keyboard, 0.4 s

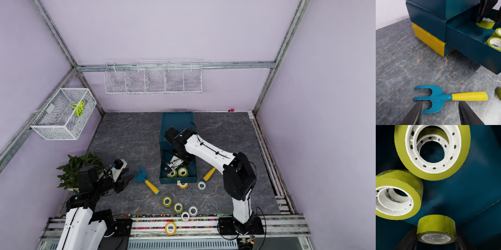R -27 768 397, -1 99 16, -70 -12 71, 47. L -289 753 320, 58 50 64, 75 0 -67, 45. Camera 899, -1 77 64, 100 1 0

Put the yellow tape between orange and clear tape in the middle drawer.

R> f7 x46
